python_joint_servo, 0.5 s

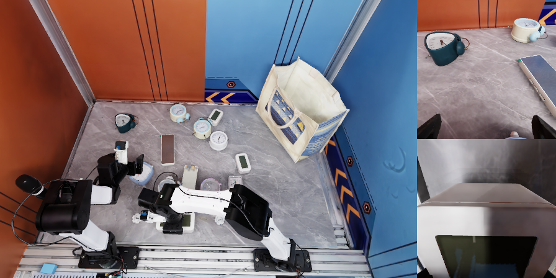R joints 73 123 94 -62 0 -18, 120 80 40, 0 -2 -100, 100 1 0, 67. L joints 3 92 21 47 10 4, 383 290 76, 90 -14 -41, -15 -99 1, 94. Camera -139 -19 964, 57 -2 -82, 1 -100 3
right.servo_j([1.277, 2.141, 1.644, -1.091, 0.006, -0.311])
right.gripper.move(0.067)
left.servo_j([0.047, 1.599, 0.364, 0.814, 0.183, 0.066])
left.gripper.move(0.094)

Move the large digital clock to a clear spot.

right.servo_j([1.276, 2.152, 1.580, -1.004, 0.003, -0.312])
right.gripper.move(0.026)
